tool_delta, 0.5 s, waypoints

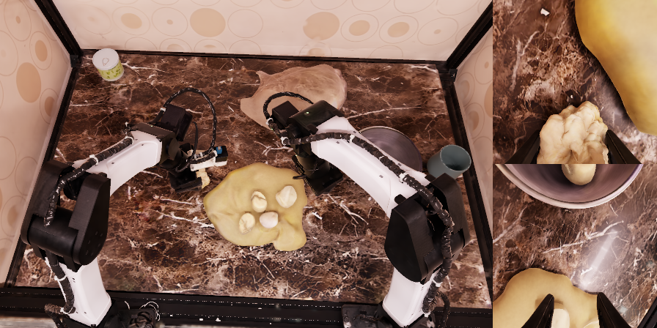R 174 750 301, 32 95 -1, 45 -16 -88, 44. L -131 847 355, 27 96 7, 23 0 -97, 61. Camera 866, 0 91 42, 100 0 0

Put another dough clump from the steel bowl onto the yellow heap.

R565508515496495522501 L501500500500500500494
